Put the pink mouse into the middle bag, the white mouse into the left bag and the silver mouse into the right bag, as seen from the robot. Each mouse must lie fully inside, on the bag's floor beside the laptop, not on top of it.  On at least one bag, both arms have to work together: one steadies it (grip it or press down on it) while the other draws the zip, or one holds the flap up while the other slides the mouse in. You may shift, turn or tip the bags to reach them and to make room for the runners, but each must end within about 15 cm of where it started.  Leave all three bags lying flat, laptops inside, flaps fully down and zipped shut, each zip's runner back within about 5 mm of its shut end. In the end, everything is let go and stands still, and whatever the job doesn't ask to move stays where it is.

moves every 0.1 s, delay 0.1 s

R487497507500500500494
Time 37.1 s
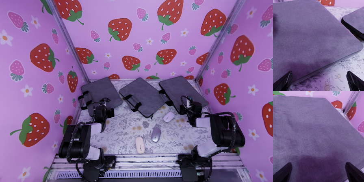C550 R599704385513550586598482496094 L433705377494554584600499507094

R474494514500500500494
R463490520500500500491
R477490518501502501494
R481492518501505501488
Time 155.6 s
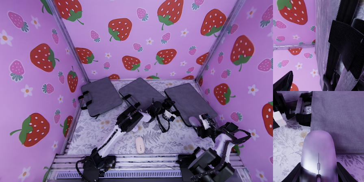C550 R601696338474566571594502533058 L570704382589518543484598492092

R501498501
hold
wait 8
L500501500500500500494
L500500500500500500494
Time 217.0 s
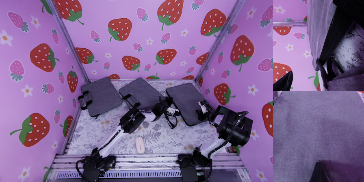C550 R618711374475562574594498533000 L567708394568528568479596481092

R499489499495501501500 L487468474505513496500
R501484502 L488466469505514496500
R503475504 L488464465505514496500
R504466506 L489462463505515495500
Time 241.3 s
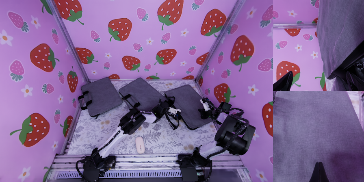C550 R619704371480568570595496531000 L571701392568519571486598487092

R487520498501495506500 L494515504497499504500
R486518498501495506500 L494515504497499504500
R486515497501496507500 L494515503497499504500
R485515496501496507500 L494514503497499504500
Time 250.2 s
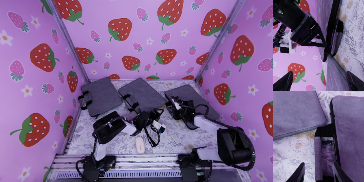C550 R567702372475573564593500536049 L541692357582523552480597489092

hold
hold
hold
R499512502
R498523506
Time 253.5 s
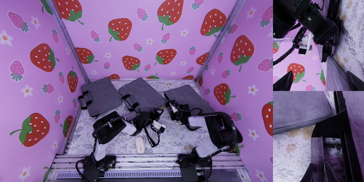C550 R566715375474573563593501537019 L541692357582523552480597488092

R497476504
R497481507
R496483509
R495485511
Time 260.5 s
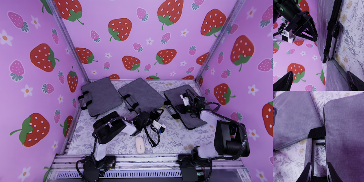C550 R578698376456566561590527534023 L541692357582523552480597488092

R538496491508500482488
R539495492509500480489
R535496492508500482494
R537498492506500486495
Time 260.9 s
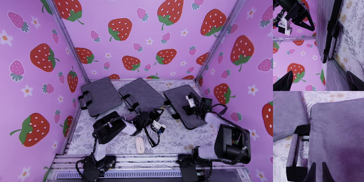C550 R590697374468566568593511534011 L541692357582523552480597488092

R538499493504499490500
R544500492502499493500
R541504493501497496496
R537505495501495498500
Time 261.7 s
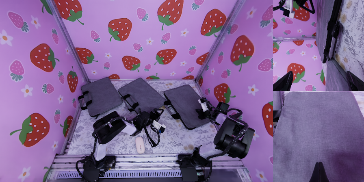C550 R613702370474568569594502533000 L541692357582523552480597488092

R498513502502497500500
R498513502503498499500
R499512502
R499510501
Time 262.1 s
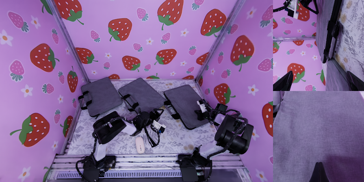C550 R612708370473567569594503535000 L541692357582523552480597488092

R500507503
R500504503
R499505502
R498506501
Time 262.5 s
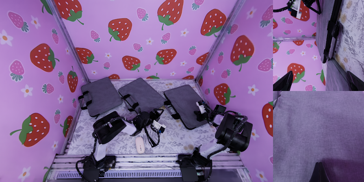C550 R613710371473567569594501535000 L541692357582523552480597488092

R498506500
R498507500
R498507500
R498506500
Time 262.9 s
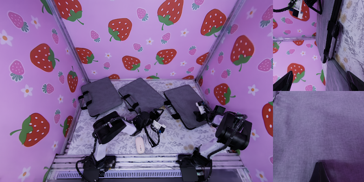C550 R612711371473566570594501535000 L541692357582523552480597488092

R498506499
R498505498
R498506497
R498506497
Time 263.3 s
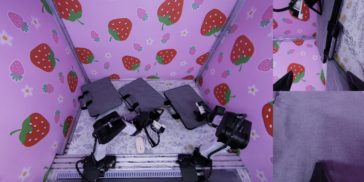C550 R613711371473565571593500536000 L541692357582523552480597489092

R498506497
R498506497
R498506496497500501500
R498505496497501501500
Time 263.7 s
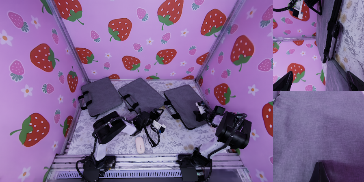C550 R612711372473564571593499536000 L541692357582523552480597489092

R498505496497501501500
R498505496497501501500
R498505496497501501500
R498505496497501501500
R498505496497501501500
R499505496497501501500 L507505510500498500500
R499505496497501501500 L513510520500496500500
R500504496497501501500 L519515529500495499500
R499504497 L518519532500493500500
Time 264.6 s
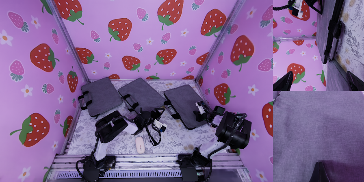C550 R612711372473564572593499536000 L545694361582523553480597489092

R499503497 L516518533500492500500
R499503497 L516516534500492499500
R499503497 L516515535499492499500
R499503497 L515517535499492499500
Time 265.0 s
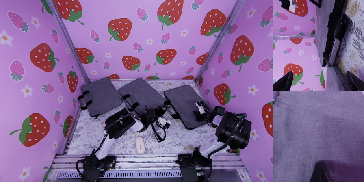C550 R612711372473564572593499536000 L553698369579521558482598489092

R499503498 L511517532498491500500
R499503498 L508516528497492501500
R499503498 L506515525497492502500
R499503498 L506514524497492502500
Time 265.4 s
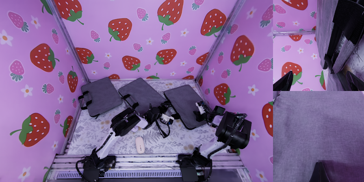C550 R612711372473564572593499536000 L558700377576519562484598489092

R500503498 L506515524497492502500
R499503498 L506517523496492503500
R499503498 L508514523497493502500
R499503498 L506512521497494502500
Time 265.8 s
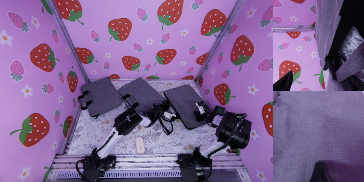C550 R612711372473564572593499536000 L562701383572519567485598488092

R500503498 L502513516497495502500
R500503498 L500515514497496503500
R500503498 L498514514497496502500
R499503498 L499513514497497502500
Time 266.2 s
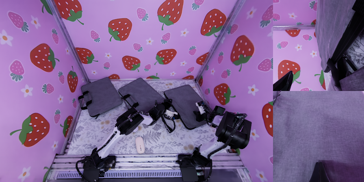C550 R612711372473564572593499536000 L565702387570520569484598487092

R499503498 L498512515497497502500
R499503498 L497512515498497502500
R500503498 L497512516498497502500
R500503498 L496512513498497502500
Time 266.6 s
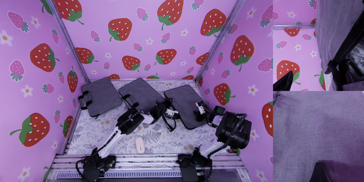C550 R612711372473564572593499536000 L566702389569520569485598487092

R500503498 L496512510498497502500
R499503498 L495511507498498502500
R499502498 L495511507498498501500
R499503498 L495511507498498501500
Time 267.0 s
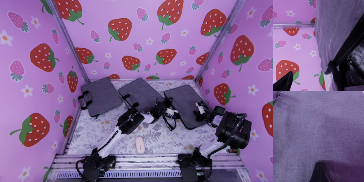C550 R612711372473564572593499536000 L566702390569521570484598487092

R500503498 L495511506498498501500
R499503498 L495510506498498501500
R499503498 L497506504
R499503498 L499502502
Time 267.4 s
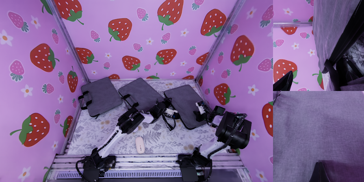C550 R612711372473564572593499536000 L565705392567523571483597485092

R500503498
R500503497
R500503498
R499503498
R499503498
R499505498 L502499502
R499508498 L503499506
R499510498 L505499507
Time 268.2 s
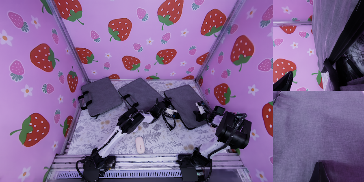C550 R612711372473564572593499536000 L565704392567522571484598485092

R499513498 L505501507500501501500
R500512498 L505504506499502501500
R500512497 L506505505499503501500
R500512497 L507505504499503501500
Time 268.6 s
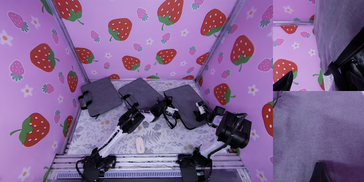C550 R612711372472563572593500537000 L567704395567521571485598485092

R500513496497501499500 L509505502499504501500
R501512496497501500500 L507503500500504501500
R501512496497501500500 L505502499500504501500
R500512496496501500500 L503501498500504501500
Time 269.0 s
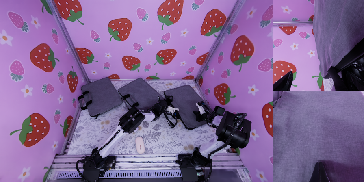C550 R612711372472563573593500537000 L569705396567522570484598485092

R500512496496501499500 L503501498500503501500
R500513496496501499500 L502500498
R500513496496501499500 L502500499
R501512496496501499500 L502500499
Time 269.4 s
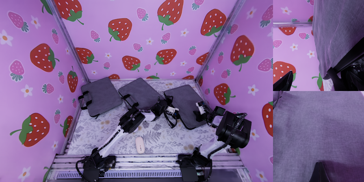C550 R612711372471562573593500537000 L569705396568523570483597484092

R501512496496501499500
R501512496496501499500
R500513496496501499500
R500513496496501499500
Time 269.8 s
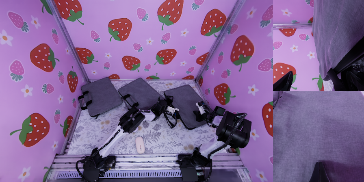C550 R612711372471562573593500537000 L569705395569523569483597485092

R500512496496501499500
R500512496496501499500
R501513496496501499500 L501500499500502500500
R501512496496501499500 L503500498500504500500
R500512496496501499500 L504500496500506500500
R500512496496501499500 L505500494500507500500
R501512496496501499500 L505500491500509499500
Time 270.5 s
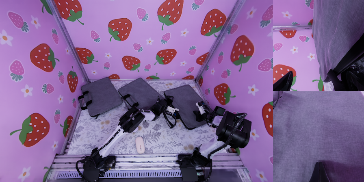C550 R612711372471562573593500537000 L570705395572523566482597486092

R500513496496501499500 L506500489500510499500
R500513496496501499500 L507499486500510499500
R501512496496501499500 L507499484500511499500
R500512496496501499500 L507499482500511499500
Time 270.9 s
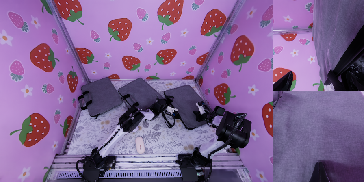C550 R612711372471562573593500537000 L570705395575523561481597487092

R500513496496501499500 L507499479500511499500
R501512496496501499500 L508499477500511500500
R501512496496501499500 L509499475499512500500
R500512496496501499500 L511496474499513499500
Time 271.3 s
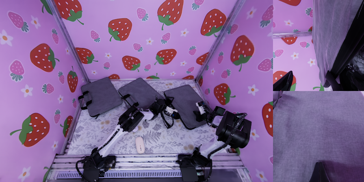C550 R612711372471562573593500537000 L570706393578523558480597488092

R500512496496501499500 L512494472499514499500
R501513496496501499500 L513492470499514498500
R501512496496501499500 L514492469499514498500
R500513496496501499500 L514491469498513498500
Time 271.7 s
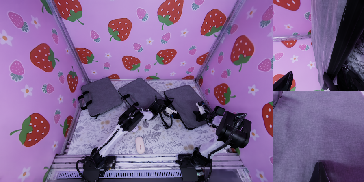C550 R612711372471562573593500537000 L570707392581523554479597490092

R500512496496501499500 L515491468498514498500
R500512496496501499500 L515491466498515498500
R500513496496501499500 L516491465498515498500
R501512496496501499500 L515491466498513499500
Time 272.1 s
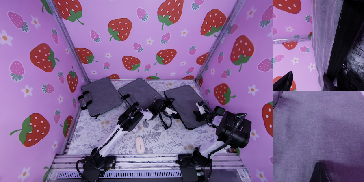C550 R612711372471562573593500537000 L571707391583523551479597491092

R501512496496501499500 L515491468498512499500
R500512496496501499500 L514491468497512499500
R500513496496501499500 L514491468497511499500
R501512496496501499500 L514491468497511499500
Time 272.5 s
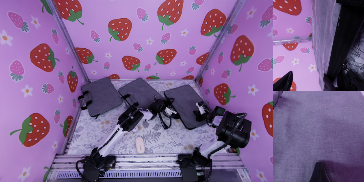C550 R612711372471562573593500537000 L571707391583523550479597491092

R500512496496501499500 L514491469497511499500
R500513496496501499500 L514491472498510498500
R501512496496501499500 L514491477498509498500
R500512496496501499500 L512490482499507497500
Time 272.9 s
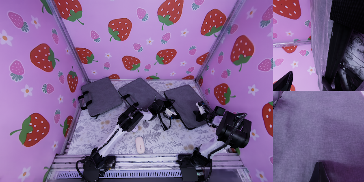C550 R612711372471562573593500537000 L571707387585525546477597490092

R500513496496501499500 L510490487500505497500
R501513496496501499500 L507489492501503497500
R500513496496501499500 L500489504501499497500
R500513496496501499500 L497489510502497497500
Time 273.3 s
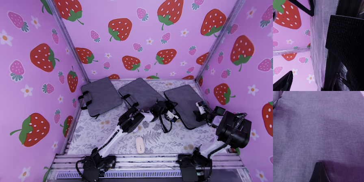C550 R612711372471562573593500537000 L575708381588526539476597490092

R500513496496501499500 L496489511502497497500
R500513496496501499500 L497489510502497497500
R500513496496501499500 L497489510502497497500
R500513496496501499500 L497490510502497497500
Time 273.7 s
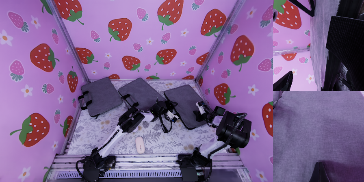C550 R612711372471562573593500537000 L575708381588526539476597489092

R500513496496501499500 L497490509502497497500
R500513496496501499500 L497490509503497497500
R501513496496501499500 L497490509503497498500
R501513496496501499500 L497491509503498498500
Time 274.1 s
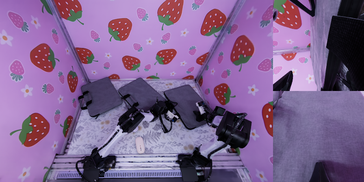C550 R612711372471562573593500537000 L575708381589526539477597489092

R500513496496501499500 L493489506503496498500
R500513496496501499500 L488487504503495497500
R500513496496501499500 L485487503503494497500
R501513496496501499500 L483487506503493498500
R501513496496502499500 L485490514503491500500
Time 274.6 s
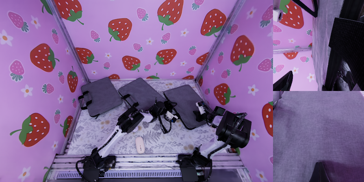C550 R612711372471562573593500537000 L573701379590519540484598491093

R501513496496502499500 L484512519500489505500
R502513495495502498500 L485511523500488504500
R502513495495502498500 L484512527499486504500
R502513495495502498500 L483512531500485505500
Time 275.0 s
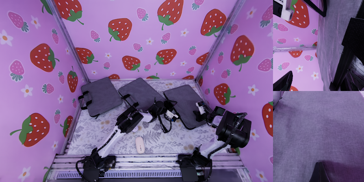C550 R612711372470561573593500537000 L573701380589519541484598490093

R502513495495502498500 L483512534500484505500
R502513495495502498500 L483512534500484505500
R502513495495502498500 L485512534501486505500
R502513494495502498500 L488513533501487505500
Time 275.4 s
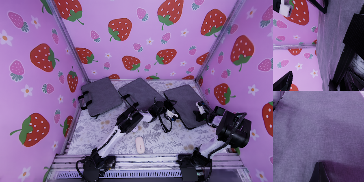C550 R612711372470561573593500538000 L572701381588519544484598489093

R502513494495502499500 L490513534501487505500
R502513494494502499500 L492513534502488504500
R502513494494502499500 L495513532502488503500
R501514493494502499500 L497513530502489503500
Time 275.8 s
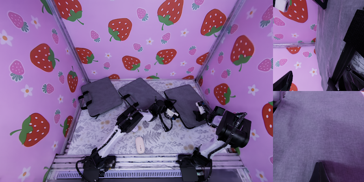C550 R612711373471561574593499537000 L572701384586521546483598488093

R501513493494502499500 L496513526502490503500
R501513493494502499500 L495513523502491503500
R501513493494502500500 L493512520502491503500
R501513493494502500500 L493512520502491503500
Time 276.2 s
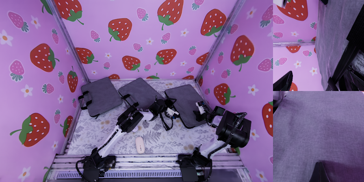C550 R612711373471561574593499537000 L573701386586521547483598488093

R500513493494502500500 L493512520502491503500
R500513493494502500500 L493513520502491503500
R500513493494502500500 L493512518501492503500
R500513493494502500500 L492512514501494504500
R500513492494502500500 L493512509500496504500
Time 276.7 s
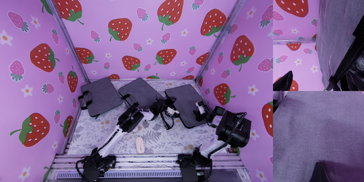C550 R612711373471561574593499537000 L573701389584519551484598489093

R500513492494502500500 L494512505499497504500
R500513492494502500500 L495512503499498503500
R500513492494502500500 L496512500498499503500
R500513492494502500500 L498512498498501503500
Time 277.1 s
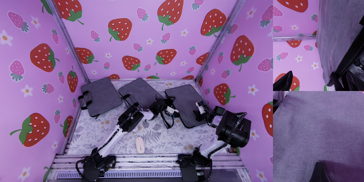C550 R612711373471561574593499537000 L571701392581519555484598490093

R500513492494502500500 L500512496498502503500
R500513492494502500500 L501512494497502503500
R500513492494502500500 L503512492497503503500
R500513492494502500500 L503512491497503503500
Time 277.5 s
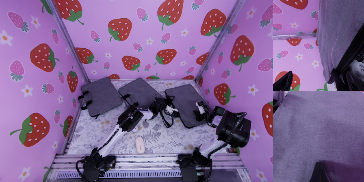C550 R612711373471561574593499537000 L571701393581519556484598490093

R500513492494502500500 L503512492497502503500
R500513492494502500500 L502512493497502503500
R500513492494502500500 L501511495497502502500
R500513492494502500500 L501510495498502502500
R500513492494502500500 L501508495
R500513492494502500500 L501507496
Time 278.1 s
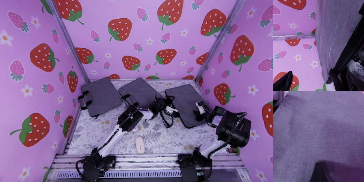C550 R612711373471561574593499537000 L571702393581521555482598489093

R500513492494502500500 L501506497
R500513492494502500500 L500505497
R500513492494502500500 L500503498
R500513492494502500500 L500502498
